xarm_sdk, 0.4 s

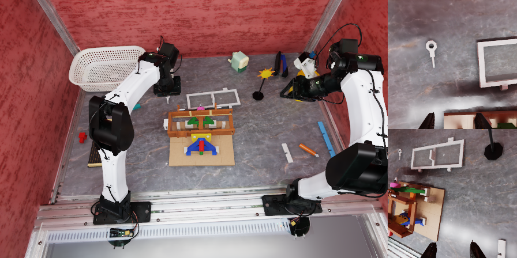R 309 -285 243, 37 44 -82, 11 -90 -43, 30. L 437 116 123, 28 -9 -96, -4 -100 8, 39. Camera -133 34 831, 49 0 -87, -5 -100 -2
right.set_servo_cartesian([309.4, -284.8, 243.4, -152.3, -22.5, -4.1])
right.set_gripper_position(290)
left.set_servo_cartesian([437.1, 116.1, 123.1, 175.1, -16.5, -0.8])
left.set_gripper_position(379)

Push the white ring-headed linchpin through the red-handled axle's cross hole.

right.set_servo_cartesian([309.4, -284.8, 243.4, -152.3, -22.7, -4.0])
right.set_gripper_position(298)
left.set_servo_cartesian([486.7, 143.8, 56.3, 179.4, -20.3, 3.4])
left.set_gripper_position(373)
